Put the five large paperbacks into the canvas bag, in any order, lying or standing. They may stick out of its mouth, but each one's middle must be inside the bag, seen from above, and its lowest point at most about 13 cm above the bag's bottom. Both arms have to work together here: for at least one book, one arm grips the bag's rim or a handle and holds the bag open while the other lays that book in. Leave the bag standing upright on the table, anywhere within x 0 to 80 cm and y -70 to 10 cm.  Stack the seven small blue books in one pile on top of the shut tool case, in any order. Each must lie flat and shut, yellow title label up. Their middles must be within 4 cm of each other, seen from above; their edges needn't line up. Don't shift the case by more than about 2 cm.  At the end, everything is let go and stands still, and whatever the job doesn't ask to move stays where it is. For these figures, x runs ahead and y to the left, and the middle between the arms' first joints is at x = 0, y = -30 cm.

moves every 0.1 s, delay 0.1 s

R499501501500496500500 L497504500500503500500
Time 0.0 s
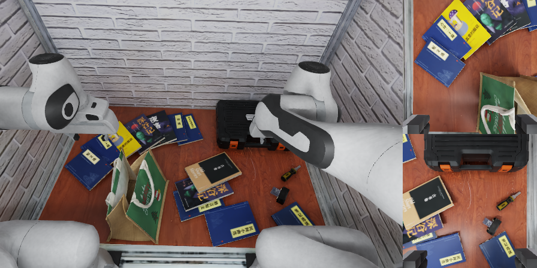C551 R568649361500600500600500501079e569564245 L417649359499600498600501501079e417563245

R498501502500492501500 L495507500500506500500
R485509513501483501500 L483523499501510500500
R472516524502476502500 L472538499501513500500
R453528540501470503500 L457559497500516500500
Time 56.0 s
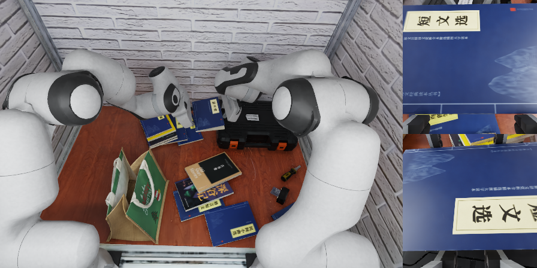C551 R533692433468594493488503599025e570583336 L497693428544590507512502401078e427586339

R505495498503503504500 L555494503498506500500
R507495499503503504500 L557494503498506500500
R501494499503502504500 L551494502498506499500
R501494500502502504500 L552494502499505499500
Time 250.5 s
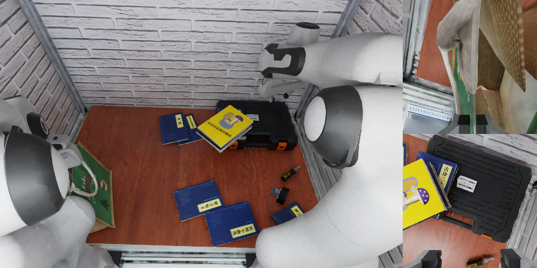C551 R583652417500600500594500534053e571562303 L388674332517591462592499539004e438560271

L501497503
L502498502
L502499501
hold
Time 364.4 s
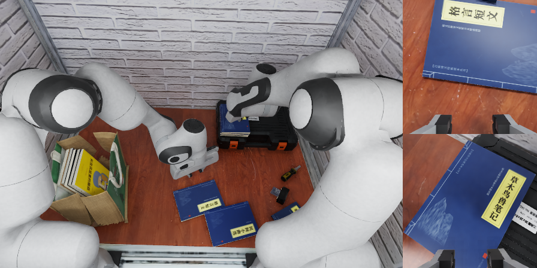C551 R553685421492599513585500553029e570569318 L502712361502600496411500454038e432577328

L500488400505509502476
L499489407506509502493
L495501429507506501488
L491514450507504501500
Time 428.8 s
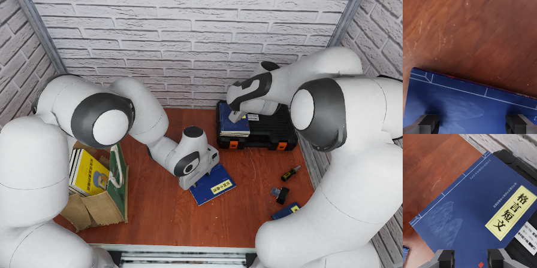C551 R552682422485598515571500571029e571568318 L508723363512599489571500571062e447582328

L499502504
L500502504
L500502503
L501502503
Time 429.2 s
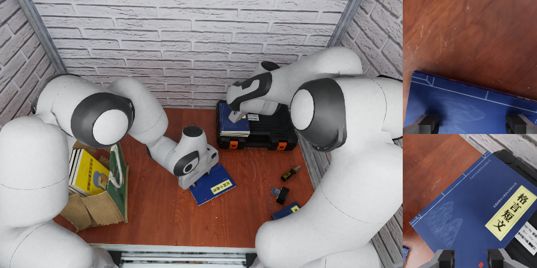C551 R552682422485598515571500571029e571568318 L507723363511599488571500571062e446582328

L502501502
L503501501
L503501500
L503502499
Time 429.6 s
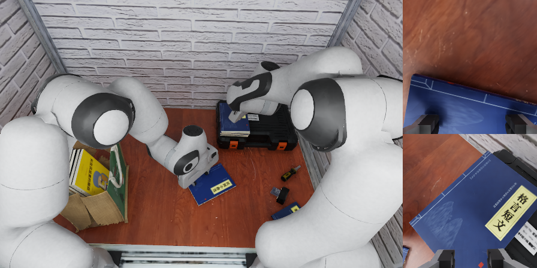C551 R552682422485598515571500571029e571568318 L507723364511599489571501570062e447582328

L502502499
L501502500
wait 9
L500495500
L500488500
L500478500501507500500
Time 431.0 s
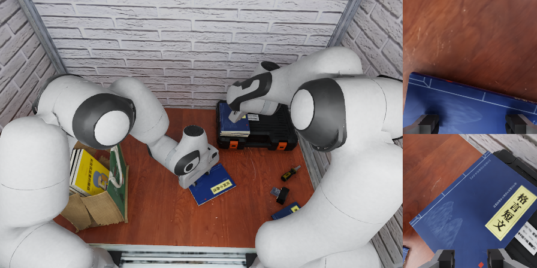C551 R552682422485598515571500571029e571568318 L508723364511599489571501570062e447582328

L499468500502515500500
L497468501504532500500
L494471502506546500500
R499500494498500498500 L490477503507555500507
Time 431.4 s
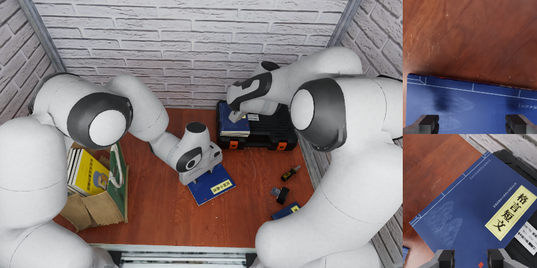C551 R552682422485598515571500571029e571568318 L509718364510599488582499557062e446580327

R499500487495500497500 L490483503508559500507
R497500467488500493500 L490486503508561500509
R495499449482500489500 L491488503508562500506
R497502431480499486500 L492488503508563501508
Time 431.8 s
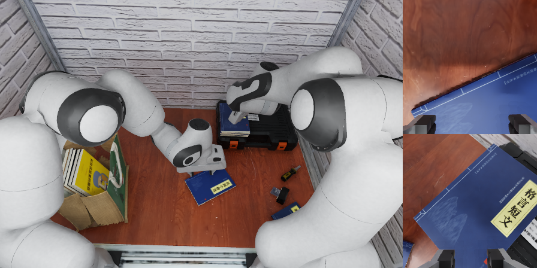C551 R551684418486599508570504572029e570568317 L508716366504599490600496502069e442579327

R500503419480497484500 L493488504509563501505
R509514415486494487500 L494489505508563499506
R517524415491492490500 L495490506507563498505
R523534418496491493500 L495492507505563497505
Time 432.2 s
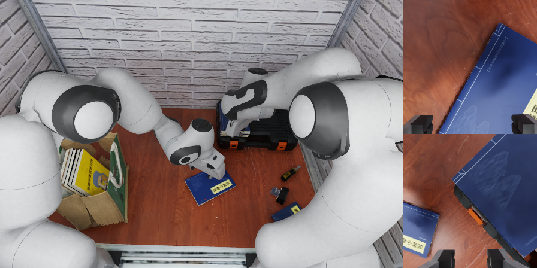C551 R549688399496599488566511574029e568566312 L507714367501600496581497442074e440579328

R527540421499488496500 L496495509504562496500
R523541424502489497500 L498498509502562494500
R518539426503490498500 L500501510501562493500
R503533430505497499500 L502503511500563493500
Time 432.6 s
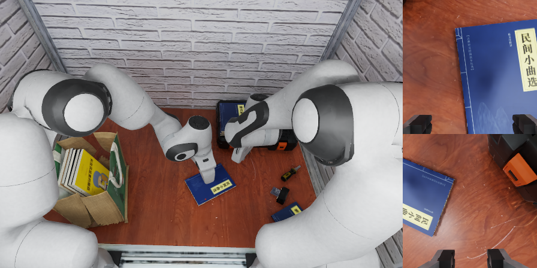C551 R554702378498599485559513580029e568564309 L506712370504600498531496405075e434579331

R489527434507504500500 L503504512500563493500
R473519442510512501500 L505504512499563493500
R460513448511519502500 L506504512499562492500
R452509453511523502500 L506503511499558492500e475526524
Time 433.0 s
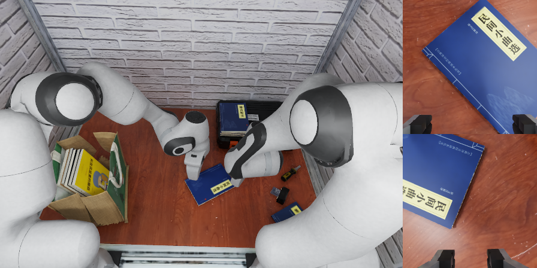C551 R552711363497600491560509579029e567564309 L506713373507599493475495403075e427584337

R449509456511525502500 L506503511500555492500e477525522
R452509459510525503500 L505505509501547493500
R454511461510524503500 L505507507501541495500
R467516469507519502500 L504513504501527496500
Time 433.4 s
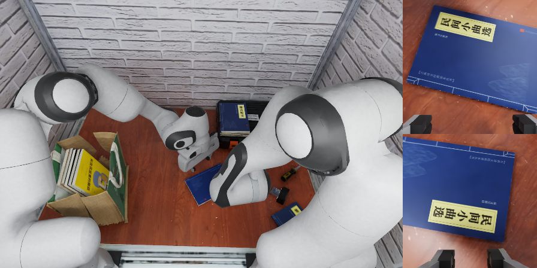C551 R536714350493599507579501562029e558565309 L507714377509599486424497435075e421591343

R479521478504514501500 L503519502501516498500
R490522487501509501500 L502519500501509499500
R498521493500506500500 L500517500502506499500
R500518498499504500500 L500514502503505500500
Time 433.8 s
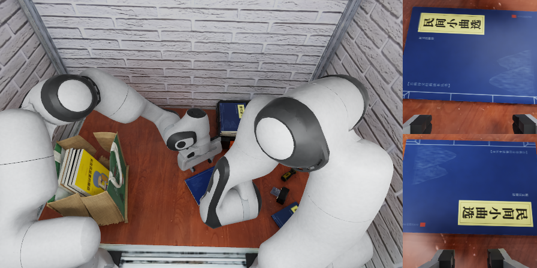C551 R528718343492599514585500552029e551569315 L508719377509598483415499447075e420596347

R500515500499503500500 L501511503503504500500
R500511501 L502506503504504500500
R501507501 L503503503504504499500
R501505500 L502501502504504499500
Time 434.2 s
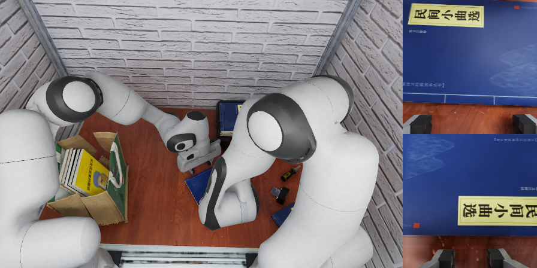C551 R528721343492599513586500551029e549573320 L508722377509598482415498447075e420599348

R502503500 L502500502504504499500
R502503500 L502500502504504499500
R502502500 L502500502504504499500
R501502500 L502500502503503499500
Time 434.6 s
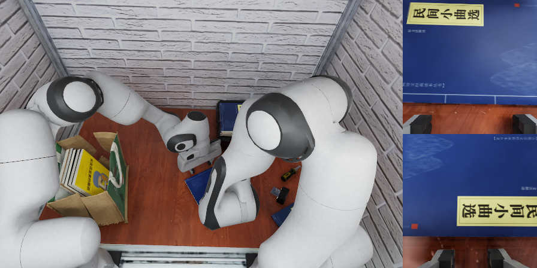C551 R528722343492599513586500551029e549573321 L508722377508598482414498448075e420599348

R500502499
R498502499
R497501499
R497500499
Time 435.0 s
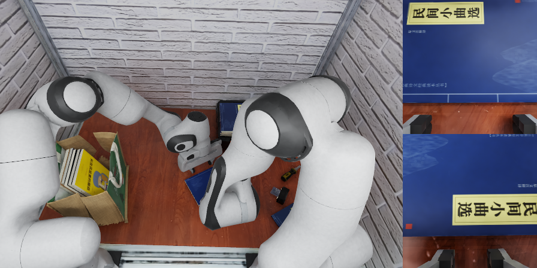C551 R529722343493599513587500549029e549574321 L508722378509598485413500451075e420599348

hold
hold
hold
hold
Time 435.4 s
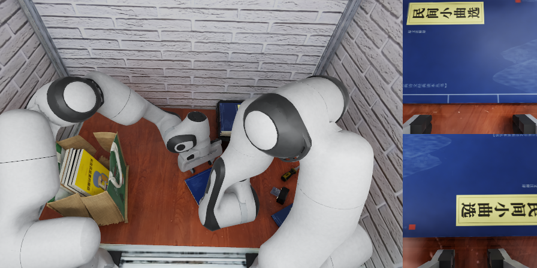C551 R528723343493599513587500550029e548574321 L508722378509598485413500451075e420599348

R500500501 L499501499
R500502501 L499502498
R499503502 L499503497
R499504502 L499504496
R498505502 L499504496
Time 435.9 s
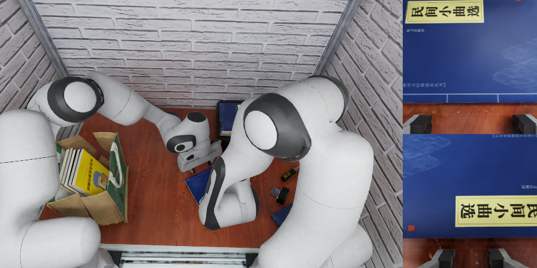C551 R528723343492599513587500550029e548574321 L508723378509598485413500451075e420599349

R498506502 L499504496
R498506501 L499503496
R499506501 L499503497
R499506500 L499503497
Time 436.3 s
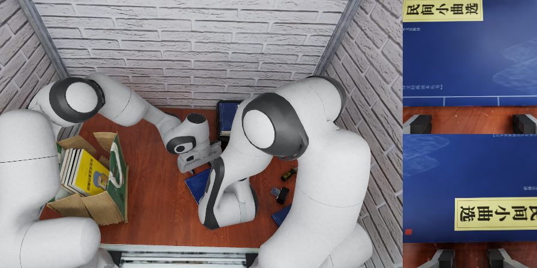C551 R528723344492599513587500549029e548575322 L508724377509598485413500451075e421600349

R499505500 L499503498
R499504500 L500502498
R499503500 L499502498
R499502500 L499502498
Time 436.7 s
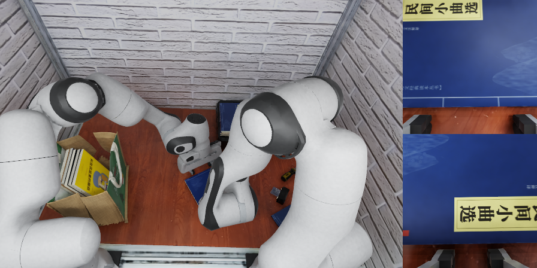C551 R528724344492599513587500549029e547576324 L508725377509598485413500451075e421600349

R499502500 L499502498
R499502500 L499502498
R499502501 L499502498
R499502501 L499502498
R499502500 L499502498
R499501500 L499501498
R499500501 L499499498
R500500500 L500499496
R500500500 L501499495
L502499493
L503499491
L504499490
L505499488
R500500500 L506499487
L506499485
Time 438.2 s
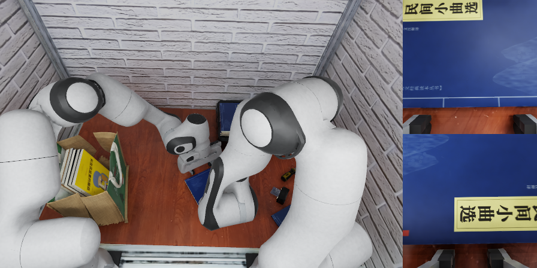C551 R528724344492599513587500549029e547576324 L508725377509598485413501451076e421600349

R497499505501500500500 L507499482
R495498509502500501500 L507499482
R493497511 L506499482498499501500
R492496514503500502500 L507499479
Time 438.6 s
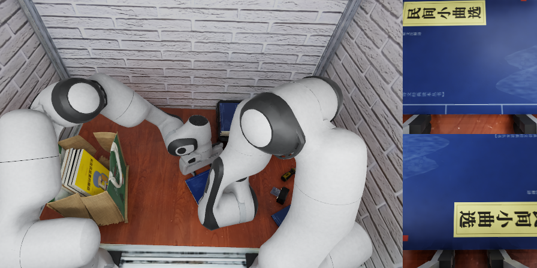C551 R528724344492599513587500549029e547576324 L510725375509599485413501451076e422600349

R490495517503500502500 L509498476
R488493520504500502500 L511497472497500500500
R488493520504500502500 L511497472497500500500
R488493520504500502500 L511497472497500500500
R488489520504500503500 L510493472497500500500
R488485520505500503500 L510489472497500500500
R482483527506498504500 L503487479497498500500
R476480535507496504500 L496484486496497500500
R468479545508493505500 L486483495496494500500
R462479552508491505500 L479483502496493500500
R458480555508490505500 L475483505496492499500
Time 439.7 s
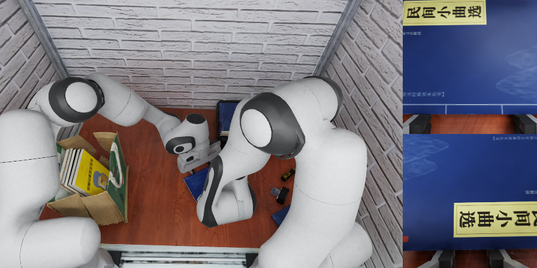C551 R525724348491598515586500551029e547576324 L507724379510599486414501449076e419600349

R457480555507490505500 L475484505495492499500
R458481553507490504500 L476484504495492499500
R459483552507490504500 L478484503494492499500
R459484551507490504500 L480484504494492499500
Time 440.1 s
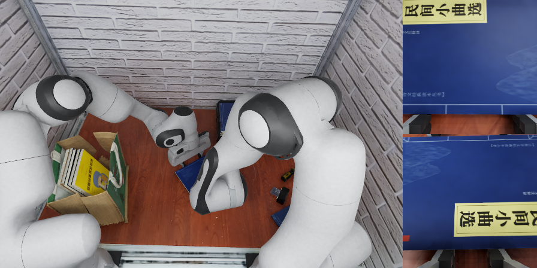C551 R517722359486597518582501558029e547576324 L496723388511599487419502442076e412599348

R459485551506490504500 L481484505494492499500
R459486552506490504500 L482483506494493499500
R459487552506491504500 L482482507494493500500
R461480548506492505500 L486474505494494500500
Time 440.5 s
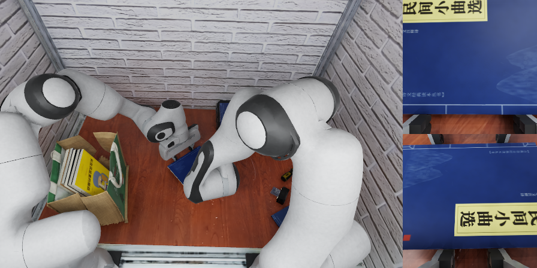C551 R510720367483596520577500564029e546577324 L487722395513598488423502436076e407599347

R463473544505493505500 L489467503494496500500
R467463537505495505500 L495457498495498499500
R471455533505496504500 L500451494495499499500
R474450528505497504500 L504450490495499499500
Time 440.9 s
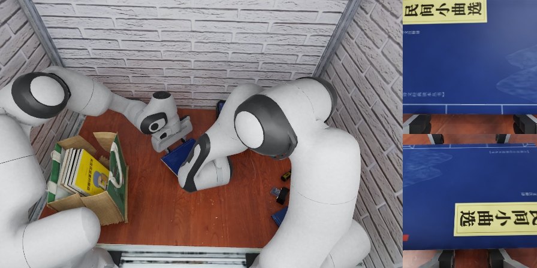C551 R502717377479595522574500567029e545577324 L478718403514598488427502432076e401598346

R476446524505497504500 L506453487494500500500
R478451519505498505500 L509462483494500500500
R480458516505498505500 L511471480493500500500
R483467512505498505500 L513481476493500499500
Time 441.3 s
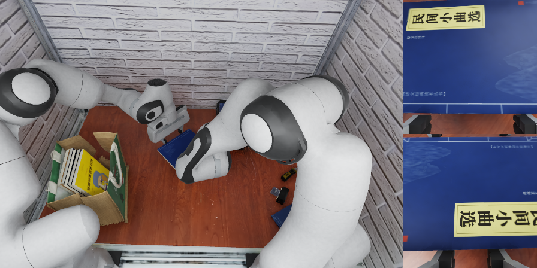C551 R499708382477594524573500568029e547573320 L474705408514598489427503431076e399592341

R484473510504499504500 L515488474493501499500
R486476509504499503500 L517492474493501499500
R487477509504498503500 L517492473493501499500
R486477509504498503500 L517492473493501499500
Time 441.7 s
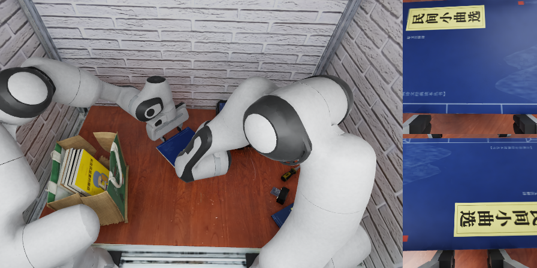C551 R498706382476594525573500568029e548572319 L474703408513598489427502431076e398591340

R487477509504498503500 L517492473493501499500
R487477509504498503500 L517492473493501499500
R487477509504498503500 L517492473493501498500
R489474512504498503500 L520489474493500498500
R491470514504497503500 L523486475493499498500
R499461519504494503500 L529478478493496498500
R506453523503491503500 L535470482493494499500
R513444528503489503500 L541461485493491499500
R518438530504487503500 L545455487494489499500
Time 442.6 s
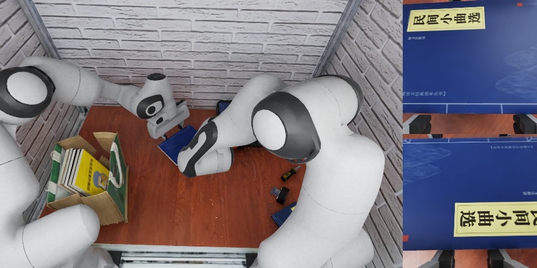C551 R501703385474594523570502571029e553571318 L476700410515598489430503429076e399590340

R520437531504486502500 L548454488494488500500
R520439530504486502500 L550455488494488500500
R519445530504485502500 L550460489494488500500
R518450531504485502500 L550464490494488500500
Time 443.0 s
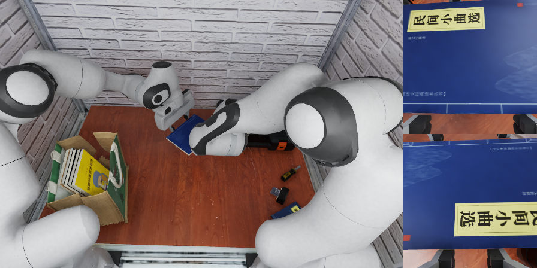C551 R512691392471594520561502579029e564566313 L484689414518598491439504421076e403588339

R508460524504488502500 L543473487494491500500
R508467525503487502500 L544479488493490500500
R509472527503486502500 L546483489493489499500
R504475523502488503500 L542487488493490499500
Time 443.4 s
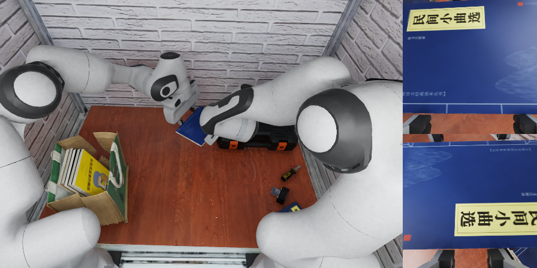C551 R522684399470594518552500585029e568564308 L492682418518598494448504415076e408587340

R508479526502487503500 L547489491494490498500
R510483529502485503500 L550491493494488498500
R506486526501487503500 L547493492493490497500
R508489529501486503500 L551495495493489497500
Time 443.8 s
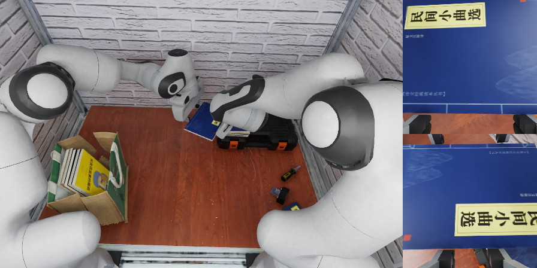C551 R531680406469594516543499590029e571564309 L498680421517598497457505410076e413588341

R510493532500485504500 L553496498493488496500
R504494529500486504500 L549496497493489496500
R506495531500485504500 L552496499494488495500
R508495533500484504500 L554495501494488495500
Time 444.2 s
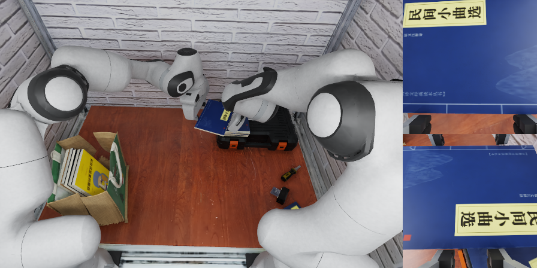C551 R540680412468594512533499594029e575566312 L506680424518598498468504405076e419591343

R502494528500486504500 L549493499494489495500
R504494530500485505500 L552492501494489495500
R505494530499485505500 L554492502495488495500
R501494527499486504500 L550491500495489495500
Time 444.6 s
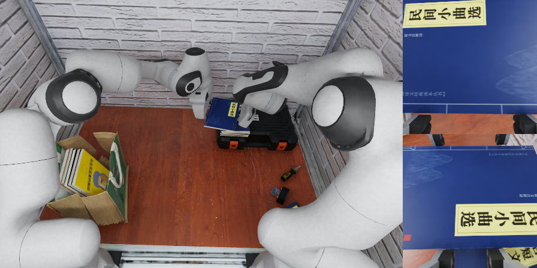C551 R548680419468594509523499597029e580569317 L513681427519598500477504403076e424595345

R500494526499487505500 L550491500495490495500
R496494523500487505500 L546490500495491496500
R493493521500488505500 L544490500495491496500
R491493519500489504500 L542489499496492495500
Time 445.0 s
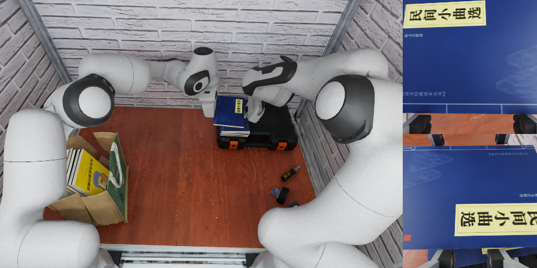C551 R557681427467594504512500599029e585573322 L521681431519598502488504401076e431599347

R485492513499491504500 L537489496496495495500
R482493510499492505500 L534490495496496495500
R480494509499493505500 L532491494496496495500
R480494508500493504500 L532491494497496495500
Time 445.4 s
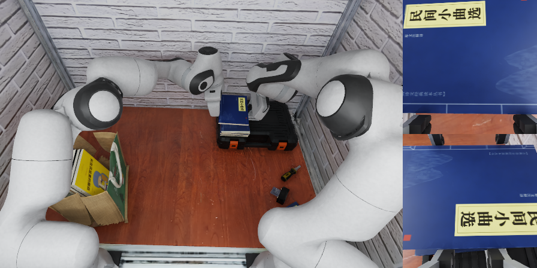C551 R561681430467594503508500600029e587576325 L525682433519598502493504400076e434602348

R481495508500493504500 L533491494497496495500
R480494506500493504500 L532490493497497495500
R478496504499494505500 L530492492497497495500
R475498503499495505500 L528494491497498495500
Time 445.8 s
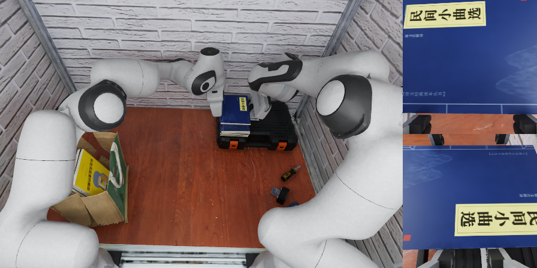C551 R563683432467594502505500600029e588578327 L527683434519598502496503400076e436604349

R474497502499495504500 L526493491497498496500
R473494502499496504500 L526491491497499495500
R473492502500496504500 L526488492498499495500
R473490502500496504500 L525487492498499495500
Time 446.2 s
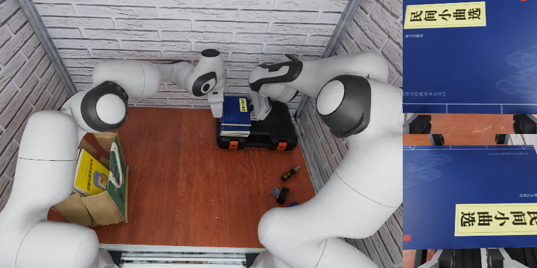C551 R563684432466594501504500600029e589579328 L527685434519598502497503400076e437605349

R473490501500496504500 L525486491498499495500
R473490501500496504500 L525487491498499495500
R473490501500496504500 L525487491498499495500
R473490501500496504500 L525487491498499495500
R473494501500496504500 L525490491498499495500
R473497501500496504500 L526493491498499495500
R474505501500496504500 L526501491498499495500
R474512501500496504500 L526508491498499495500
R474515502501496504500 L527510492498499495500
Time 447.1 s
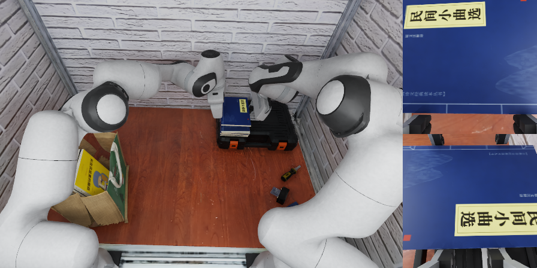C551 R563686432466594500504501600029e590580329 L527686433519598501497502400076e437606349

R474515503501496503500 L527510493499499495500
R474510503501496503500 L527505494499499495500
R474504504501496503500 L527500494500499495500
R474497504502497503500 L526494495500499495500
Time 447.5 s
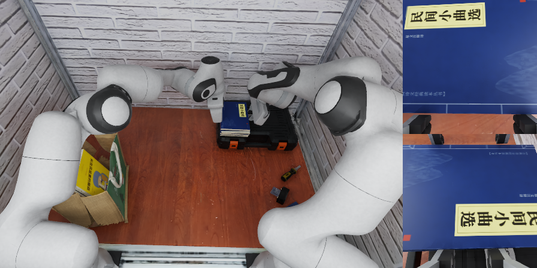C551 R563693432466594499503502600029e591582331 L527693433519598500497500400076e438609350

R474493504502497503500 L526489495501500495500
R481492504502497503500 L519489496500499496500
R488493504502497503500 L513490497500499496500
R493493504502497503500 L508491498500499497500
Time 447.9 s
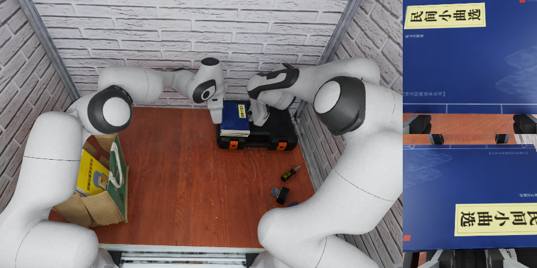C551 R563694432466594499503502600029e591583332 L527694433519598500497501400076e438610350

R493493503502497503500 L507491498500499497500
R497493503501498503500 L503492498
R500493503501498502500 L500492498
R502493503501498502500 L497493498
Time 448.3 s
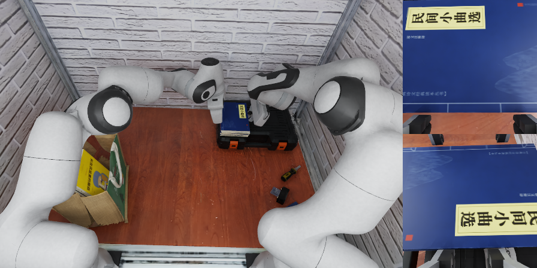C551 R564694432466594500503501600029e591583332 L527694433520598501497501400076e438610350

R504493502502498502500 L493494498
R505493502502498502500 L491494498498499499500
R506493502502498502500 L490494498
R504493502501498502500 L492493497
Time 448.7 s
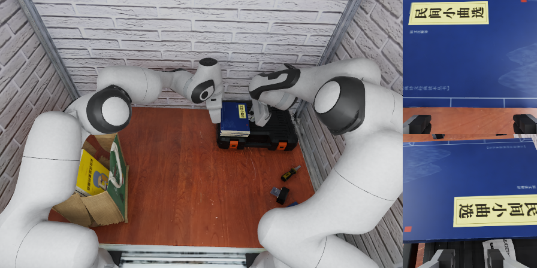C551 R566695432466594500504501600029e591583332 L526695434520598501498501400076e437610351

R501492502501497503500 L495492496
R498492502501497503500 L498491495
R497492501501497503500 L500491494
R497491501501497503500 L500491494
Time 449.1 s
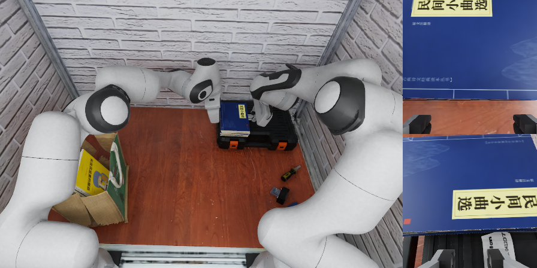C551 R567695433467594500505501600029e592583332 L524695435520598501499501400076e436610351

R497491501501497503500 L500491494
R496492501501498503500 L500491495
R496493499500499503500 L499491495
R496495498 L498493496
